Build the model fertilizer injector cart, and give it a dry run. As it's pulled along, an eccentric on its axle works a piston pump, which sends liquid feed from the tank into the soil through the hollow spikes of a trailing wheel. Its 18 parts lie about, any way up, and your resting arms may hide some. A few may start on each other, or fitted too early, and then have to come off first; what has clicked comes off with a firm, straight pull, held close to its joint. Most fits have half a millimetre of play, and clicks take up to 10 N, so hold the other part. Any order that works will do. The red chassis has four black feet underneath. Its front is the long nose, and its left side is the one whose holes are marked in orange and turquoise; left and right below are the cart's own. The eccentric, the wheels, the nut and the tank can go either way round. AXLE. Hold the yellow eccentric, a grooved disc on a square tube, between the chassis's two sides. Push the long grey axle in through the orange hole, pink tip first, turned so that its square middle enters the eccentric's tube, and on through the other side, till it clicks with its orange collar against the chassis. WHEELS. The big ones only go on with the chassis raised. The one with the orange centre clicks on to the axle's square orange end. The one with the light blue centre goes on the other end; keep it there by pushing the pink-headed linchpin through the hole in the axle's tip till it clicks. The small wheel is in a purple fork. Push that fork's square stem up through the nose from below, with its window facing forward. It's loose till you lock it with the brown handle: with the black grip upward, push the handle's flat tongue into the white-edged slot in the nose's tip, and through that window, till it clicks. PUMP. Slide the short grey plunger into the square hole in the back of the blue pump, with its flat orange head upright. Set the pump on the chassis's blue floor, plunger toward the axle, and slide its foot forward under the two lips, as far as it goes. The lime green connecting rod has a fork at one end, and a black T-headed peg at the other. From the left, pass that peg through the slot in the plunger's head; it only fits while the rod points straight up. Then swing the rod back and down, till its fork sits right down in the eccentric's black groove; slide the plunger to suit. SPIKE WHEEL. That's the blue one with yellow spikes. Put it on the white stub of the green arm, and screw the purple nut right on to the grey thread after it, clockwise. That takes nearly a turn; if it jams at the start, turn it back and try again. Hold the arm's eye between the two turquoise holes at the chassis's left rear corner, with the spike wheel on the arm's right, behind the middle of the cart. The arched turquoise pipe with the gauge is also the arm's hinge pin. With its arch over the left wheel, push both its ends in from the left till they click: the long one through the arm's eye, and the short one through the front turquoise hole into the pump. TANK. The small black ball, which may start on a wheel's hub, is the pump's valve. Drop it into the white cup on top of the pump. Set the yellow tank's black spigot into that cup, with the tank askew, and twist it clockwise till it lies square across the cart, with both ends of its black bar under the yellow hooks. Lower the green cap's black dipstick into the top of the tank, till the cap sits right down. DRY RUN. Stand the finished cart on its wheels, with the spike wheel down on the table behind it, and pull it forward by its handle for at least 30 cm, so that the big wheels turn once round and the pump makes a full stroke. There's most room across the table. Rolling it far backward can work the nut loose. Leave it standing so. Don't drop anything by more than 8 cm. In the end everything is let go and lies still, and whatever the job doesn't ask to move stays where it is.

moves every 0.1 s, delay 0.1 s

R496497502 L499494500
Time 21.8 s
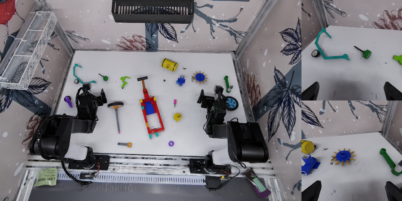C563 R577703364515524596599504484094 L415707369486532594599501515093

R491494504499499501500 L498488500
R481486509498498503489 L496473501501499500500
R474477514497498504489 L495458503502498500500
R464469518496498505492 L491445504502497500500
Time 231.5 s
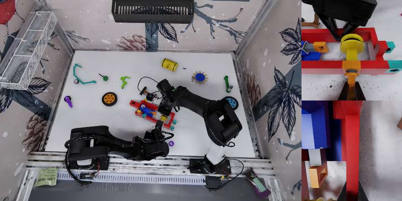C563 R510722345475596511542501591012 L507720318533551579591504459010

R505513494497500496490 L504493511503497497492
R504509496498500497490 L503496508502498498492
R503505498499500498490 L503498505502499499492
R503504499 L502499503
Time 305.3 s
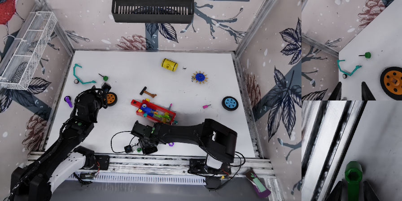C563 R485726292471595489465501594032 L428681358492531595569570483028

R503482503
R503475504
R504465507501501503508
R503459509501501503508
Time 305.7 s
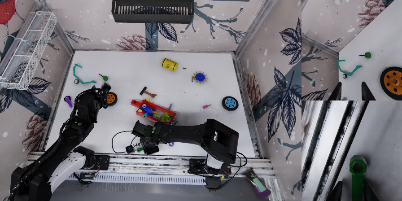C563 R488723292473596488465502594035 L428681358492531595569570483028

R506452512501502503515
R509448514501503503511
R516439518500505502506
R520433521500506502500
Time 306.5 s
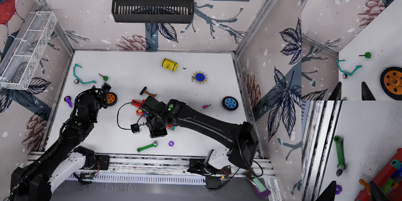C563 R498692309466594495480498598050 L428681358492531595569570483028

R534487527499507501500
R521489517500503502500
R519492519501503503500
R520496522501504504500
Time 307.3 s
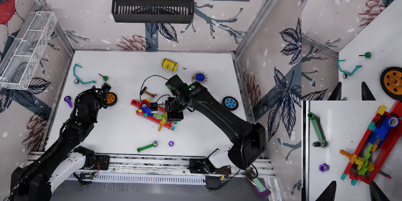C563 R515692325465594498496500600050 L428681358492531595569570483028

R522505531502506504500
R517504526502505503500
R515506526501504503500
R516507527501505503500
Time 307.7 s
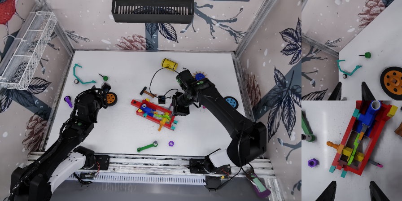C563 R523694334463593503504499600050 L428681358492531595569570483028

R521507533501507504500
R516504528502505503500
R515503528503505504500
R515501531503505504500
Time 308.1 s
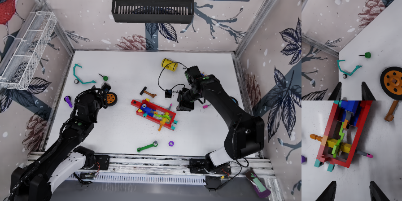C563 R530698342463593504513501599050 L428681358492531595569570483028

R519502538504507504500
R516499533504505504500
R515499532504505504500
R516499534504505504500
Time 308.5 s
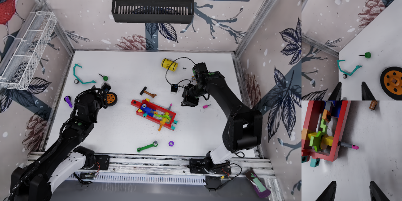C563 R538701350461592508521501598050 L428681358492531595569570483028

R520501539504507504500
R516500532503506503500
R516500531503506503500
R518499534504506503500
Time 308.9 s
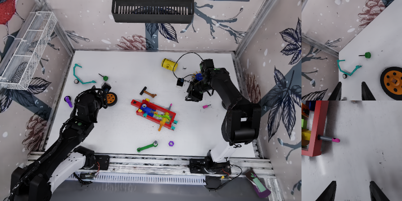C563 R545703359460591511528501596050 L428681358492531595569570483028

R521501539504508504500
R518501532503507503500
R518501531503506503500
R519501534503507503500
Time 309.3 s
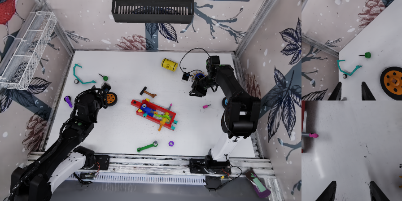C563 R553706368460590515536500593050 L428681358492531595569570483028

R522502539503508503500
R519501531503507503500
R519502530502507503500
R519501532502508503500
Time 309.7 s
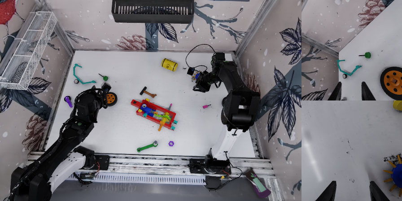C563 R560708377460589519543500590050 L428681358492531595569570483028

R523502539502509503500
R518502528501508503500
R520503527500508503500
R518502526500508504500
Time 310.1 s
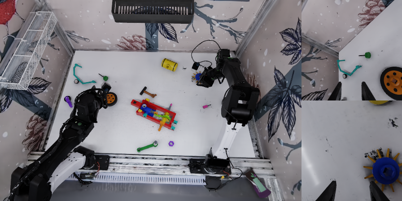C563 R567711386460589524549498587050 L428681358492531595569570483028

R518502529500508504500
R516503523499508504500
R510502513498506503500
R508500511498505503500
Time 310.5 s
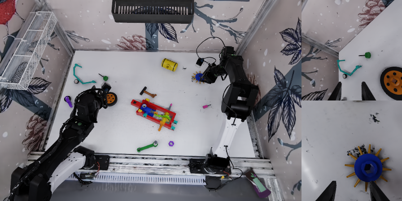C563 R573712394460588528554498584050 L428681358492531595569570483028

R506499510499505503500
R507500512499505503500
R507501509499505503500
R507501509499505502500
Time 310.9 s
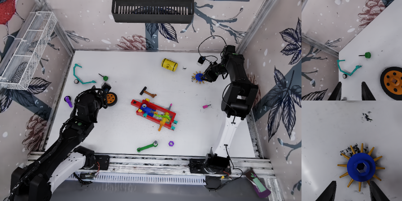C563 R575713397460587529556498583050 L428681358492531595569570483028

R506500508499504502500
R506500509499504502500
R507500509499504502500
R505501506499504502500
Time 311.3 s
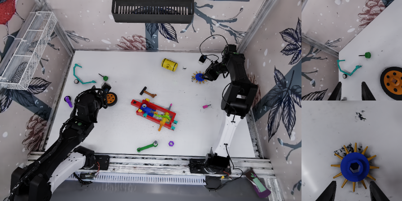C563 R577713400461587530558498581050 L428681358492531595569570483028

R503500503499503502500
R501499502499502502500
R501499502499502502500
R500499502499502502500
R500499502
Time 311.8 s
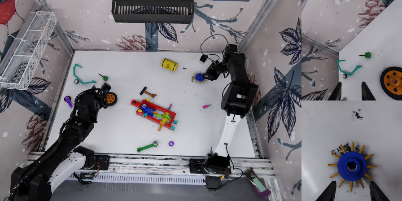C563 R577713400461587530559499581050 L428681358492531595569570483028

hold
hold
hold
hold
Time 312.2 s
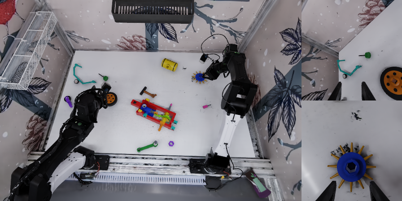C563 R577713400460587530560500580050 L428681358492531595569570483028

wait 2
R498504501
R496508502
R494513503
R493517504
R492519503
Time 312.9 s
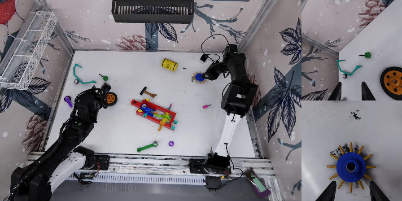C563 R577715401460586530561501579050 L428681358492531595569570483028

R492516502
R491513502
R491512503
R492513503
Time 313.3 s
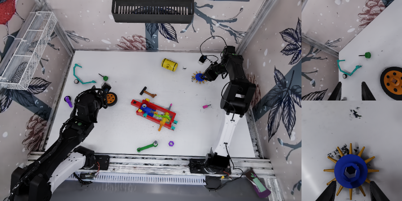C563 R576717402460586530562501579050 L428681358492531595569570483028

R492514502
R492514501
R493513501
R494510500
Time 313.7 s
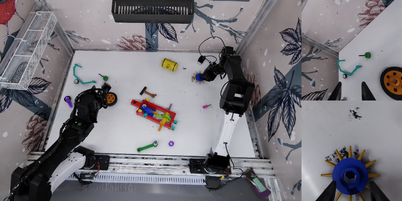C563 R575720403460586530561501579050 L428681358492531595569570483028

R495508500
R495507499
R495507499
R495507499
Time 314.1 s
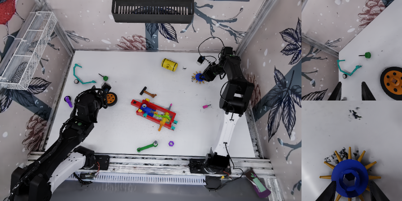C563 R575720403460586530562501579050 L428681358492531595569570483028

R496506499
R499503500
R501502500
R502501500
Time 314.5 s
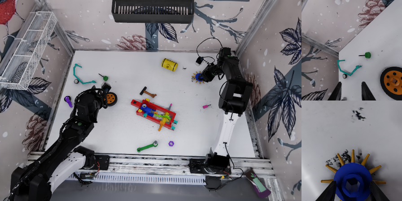C563 R573722403459586530561501580050 L428681358492531595569570483028

R502501499
R502500499
hold
hold
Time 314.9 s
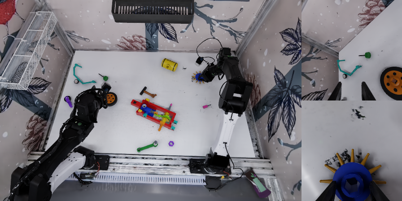C563 R573722403460587530561501579050 L428681358492531595569570483028

hold
R501499500500500500460
R501499500500500500460
R501499500500500500469
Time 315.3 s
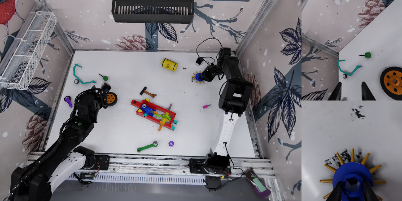C563 R574722403460587530561501579030 L428681358492531595569570483028

R501499500500500500471
R501499500500500500471
R500499501500500500471
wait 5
R500493501
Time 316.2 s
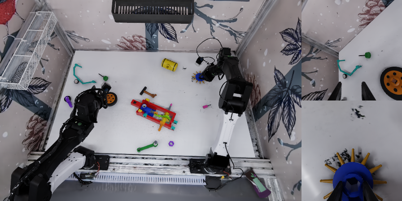C563 R574722403460587530561501579030 L428681358492531595569570483028

R500488500
R498477495
R495469490
R487458478
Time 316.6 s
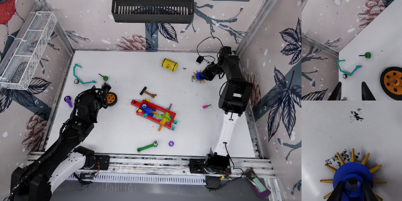C563 R574721402460587528561502579030 L428681358492531595569570483028

R480444469
R472432460504501501490
R468429456504501501490
R470443458503501501490
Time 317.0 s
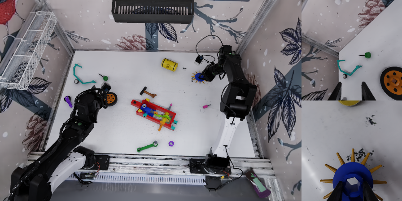C563 R567706392460587529561502579030 L428681358492531595569570483028

R474459460
R477472460
R485482471
R483482471
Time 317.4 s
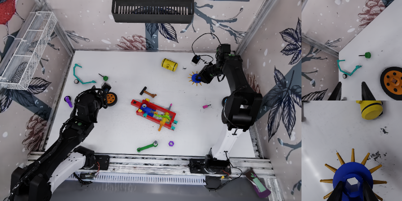C563 R559696381459587528560503580030 L428681358492531595569570483028

R481482469502502501490
R476482461502502501490
R481481474504502501490
R482483476506502501490
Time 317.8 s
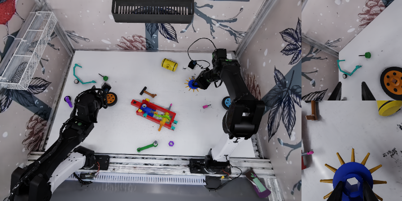C563 R552694370459588525561505579030 L428681358492531595569570483028

R482488475505502501490
R478493465504502501490
R482490476504502501490
R482488477505502501490
